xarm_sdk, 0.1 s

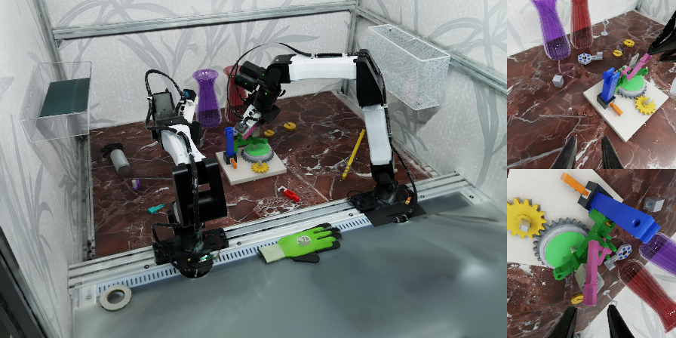R 305 11 181, 50 6 -86, 70 56 44, 28. L 251 220 217, 70 -53 -48, -61 -80 1, 23. Camera -805 397 861, 76 -26 -60, -32 -95 0
right.set_servo_cartesian([305.3, 10.8, 181.2, 152.9, 13.8, 121.4])
right.set_gripper_position(254)
left.set_servo_cartesian([250.8, 220.1, 217.1, 179.1, -61.4, -36.5])
left.set_gripper_position(206)

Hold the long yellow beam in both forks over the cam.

right.set_servo_cartesian([287.1, -6.4, 187.6, 151.8, 10.3, 109.3])
right.set_gripper_position(269)
left.set_servo_cartesian([250.8, 220.1, 216.9, 179.1, -61.4, -36.5])
left.set_gripper_position(205)
